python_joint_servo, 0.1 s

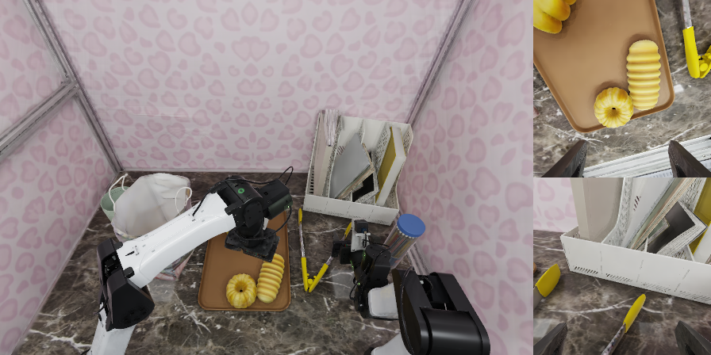R joints -6 90 14 61 -5 -6, 375 -322 97, 97 1 -25, 3 -100 7, 93. L joints -54 120 126 -89 -4 -33, 258 -26 192, 12 -7 -99, -34 -94 2, 73. Camera -91 -45 810, 71 -1 -71, 0 -100 2
right.servo_j([-0.099, 1.564, 0.246, 1.073, -0.096, -0.102])
right.gripper.move(0.093)
left.servo_j([-0.942, 2.088, 2.207, -1.557, -0.068, -0.583])
left.gripper.move(0.073)

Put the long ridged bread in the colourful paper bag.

left.servo_j([-0.981, 2.308, 2.335, -1.546, -0.017, -0.661])
left.gripper.move(0.074)
